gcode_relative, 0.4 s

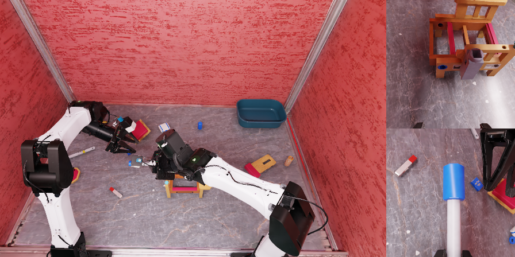R 265 72 203, 35 65 -68, 90 -1 44, 10. L 362 159 168, -12 -83 -55, -99 6 12, 41. Camera -117 -55 872, 63 -1 -78, 1 -100 2

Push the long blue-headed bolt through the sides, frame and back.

T1 G91 G1 X38.7 Y-13.2 Z0.9 A-1.2 B-6.7 C-1.8 S0.0
T2 G91 G1 X-5.4 Y0.6 Z-10.6 A-2.4 B0.5 C1.3 S41.7
